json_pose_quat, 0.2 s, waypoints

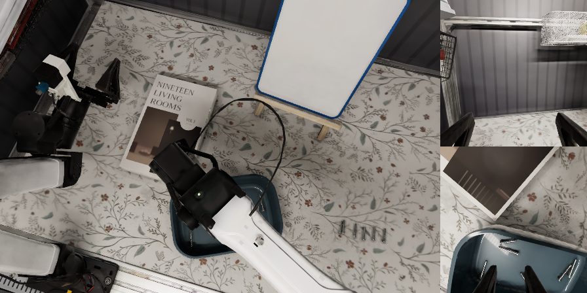R 229 63 101, 17 15 -97, 64 -77 0, 30. L 421 338 229, 96 -13 26, -13 -99 -2, 90. Camera 136 -5 750, 31 8 -95, 27 -96 0
{"right": {"position": [0.229, 0.063, 0.101], "rotation": [0.040, -0.934, -0.340, -0.106], "gripper": 0.030}, "left": {"position": [0.421, 0.338, 0.229], "rotation": [0.044, 0.606, -0.048, 0.793], "gripper": 0.090}}

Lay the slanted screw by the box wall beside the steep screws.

{"right": {"position": [0.226, 0.062, 0.092], "rotation": [0.031, -0.933, -0.348, -0.091]}, "left": {"position": [0.421, 0.339, 0.230]}}
